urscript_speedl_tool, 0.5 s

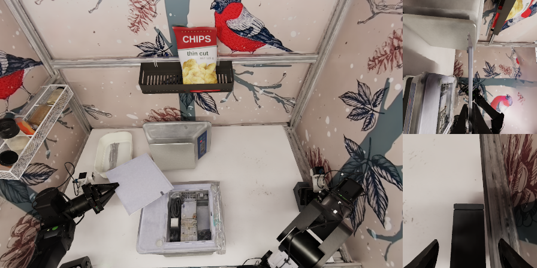R 428 810 408, 2 75 66, 100 -1 -1, 69. L -307 679 367, 79 9 61, 6 -100 6, 4. Camera 900, -1 74 67, 100 1 0

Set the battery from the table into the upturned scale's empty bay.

speedl(in_tool([-0.014, -0.001, 0.024, -0.01, 0.00, -0.01]), a=5) # right
rq_move(56) # right
speedl(in_tool([0.000, 0.000, 0.000, 0.00, 0.00, 0.00]), a=5) # left
rq_move(255) # left
